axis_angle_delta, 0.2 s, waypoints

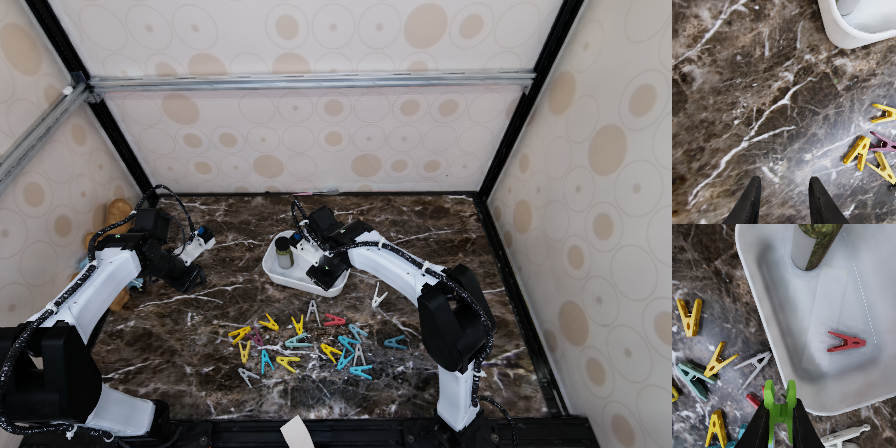R 337 -26 128, 22 28 -93, 81 -59 1, 17. L 328 278 144, 31 -20 -93, -56 -83 -1, 33. Camera -123 -63 883, 64 0 -77, -1 -100 0

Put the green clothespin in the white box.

right position: 6.2 2.9 0.9; rotation: 0.25 -0.10 0.96 22.8; gripper: 0.0
left position: 0.0 0.0 0.0; rotation: -0.69 0.00 -0.73 0.3; gripper: 3.4
